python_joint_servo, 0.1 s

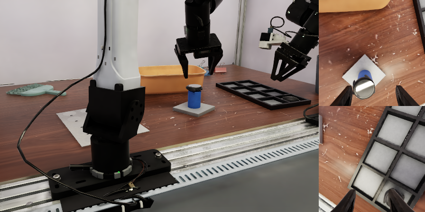R joints -3 49 33 -55 -21 -21, 175 -250 79, 31 36 -88, 38 -90 -23, 47. L joints -57 95 71 -43 -7 -36, 226 -8 108, 31 -25 -92, -35 -93 13, 63. Camera -429 419 266, 86 -41 -32, -43 -90 0
right.servo_j([-0.061, 0.861, 0.570, -0.967, -0.368, -0.370])
right.gripper.move(0.047)
left.servo_j([-0.992, 1.664, 1.241, -0.743, -0.131, -0.636])
left.gripper.move(0.063)

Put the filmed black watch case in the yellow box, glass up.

right.servo_j([-0.090, 0.913, 0.651, -1.108, -0.190, -0.244])
right.gripper.move(0.046)
left.servo_j([-0.987, 1.743, 1.372, -0.963, -0.128, -0.781])
left.gripper.move(0.064)
